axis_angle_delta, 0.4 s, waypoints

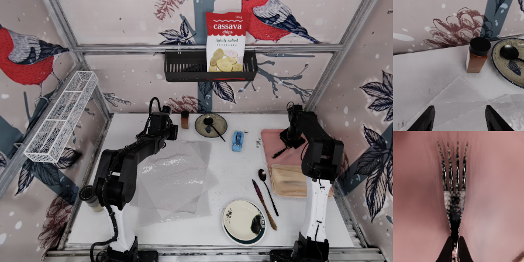R 494 -404 26, 9 -15 -98, -85 -52 0, 11. L 537 189 127, 80 -16 -58, -20 -98 0, 62. Camera -120 63 887, 64 0 -77, -1 -100 0

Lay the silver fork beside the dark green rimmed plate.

right position: -0.4 0.1 2.9; rotation: 0.43 0.90 0.00 1.2; gripper: 0.0
left position: 0.0 0.0 0.0; rotation: -0.34 -0.94 -0.04 0.1; gripper: 6.2
